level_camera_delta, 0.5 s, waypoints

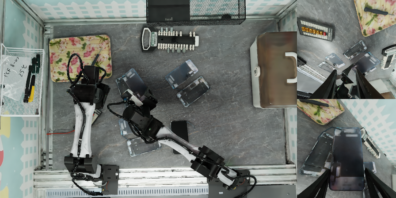R -27 1361 146, -8 64 77, 70 -51 50, 76. L -186 1264 129, 14 99 4, 34 -8 94, 43. Camera 1457, 0 100 9, 100 0 0

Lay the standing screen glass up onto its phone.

R454458474554473453459 L500500500500500500501
